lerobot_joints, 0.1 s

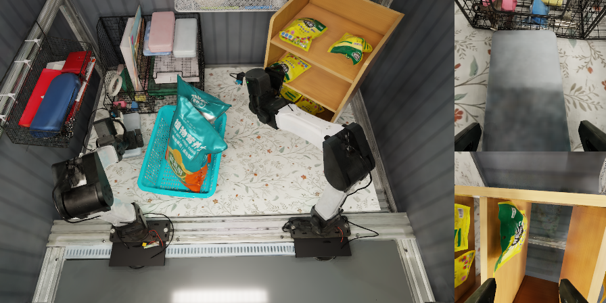R joints 32 98 72 3 57 -71, 459 -176 248, 87 -43 -25, 24 -9 97, 57. L joints 17 85 33 6 6 7, 354 390 51, 69 9 -72, 14 -99 1, 89. Camera -186 -5 936, 46 1 -89, -2 -100 -2
{"right_j1.pos": 32.3, "right_j2.pos": 98.3, "right_j3.pos": 71.5, "right_j4.pos": 2.5, "right_j5.pos": 57.4, "right_j6.pos": -70.8, "right_grip.pos": 63, "left_j1.pos": 16.7, "left_j2.pos": 84.6, "left_j3.pos": 32.9, "left_j4.pos": 5.7, "left_j5.pos": 5.6, "left_j6.pos": 6.6, "left_grip.pos": 100}

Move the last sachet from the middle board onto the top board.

{"right_j1.pos": 34.4, "right_j2.pos": 107.1, "right_j3.pos": 67.4, "right_j4.pos": 21.2, "right_j5.pos": 66.9, "right_j6.pos": -73.0, "right_grip.pos": 52, "left_j1.pos": 16.7, "left_j2.pos": 84.6, "left_j3.pos": 32.9, "left_j4.pos": 5.7, "left_j5.pos": 5.6, "left_j6.pos": 6.6, "left_grip.pos": 100}
